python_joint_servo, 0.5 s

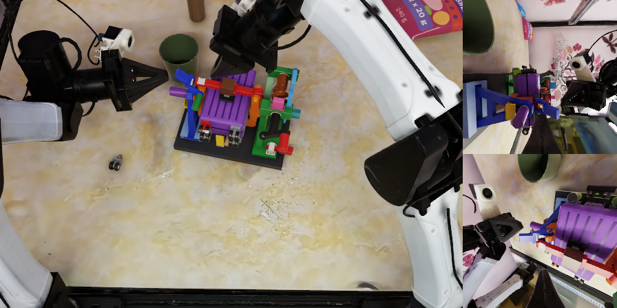R joints 33 133 144 -83 -32 45, 368 42 210, -6 58 -81, -14 -81 -57, 0. L joints 1 113 52 50 80 -78, 398 147 150, 19 -98 -5, -1 -5 100, 0. Camera -2 12 712, 41 1 -91, 1 -100 -1
right.servo_j([0.568, 2.323, 2.519, -1.451, -0.555, 0.788])
right.gripper.move(0.000)
left.servo_j([0.018, 1.976, 0.910, 0.872, 1.398, -1.366])
left.gripper.move(0.000)

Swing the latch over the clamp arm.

right.servo_j([0.585, 2.366, 2.560, -1.447, -0.508, 0.836])
left.servo_j([-0.001, 1.994, 0.886, 1.023, 1.403, -1.490])
